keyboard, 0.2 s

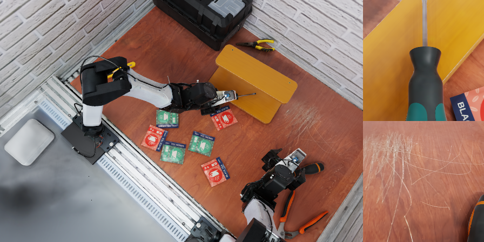R 375 879 124, 70 45 56, 66 -13 -74, 89. L 147 900 365, 72 62 32, 17 29 -94, 28. Camera 957, 0 96 29, 100 0 0

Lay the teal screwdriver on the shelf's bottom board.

L> d27 f2 w2 i2 x4
